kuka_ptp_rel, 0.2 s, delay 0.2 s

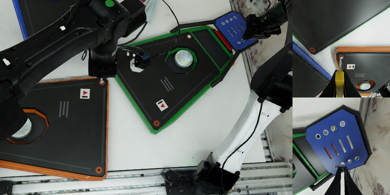R joints -25 136 132 -78 -5 -30, 450 -504 111, 18 1 -98, 9 -100 0, 10. L joints -47 132 130 -88 0 45, 298 -22 122, 0 0 -100, -100 4 0, 12. Camera -11 -5 735, 35 -20 -92, -7 -98 19

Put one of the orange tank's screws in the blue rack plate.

R: PTP_REL {A1 -0.11, A2 0.23, A3 -0.59, A4 0.42, A5 -0.22, A6 -0.08}
R: GRIP(3.8)
L: PTP_REL {A1 -0.08, A2 0.81, A3 0.49, A4 -0.33, A5 -0.14, A6 0.10}
L: GRIP(0.0)
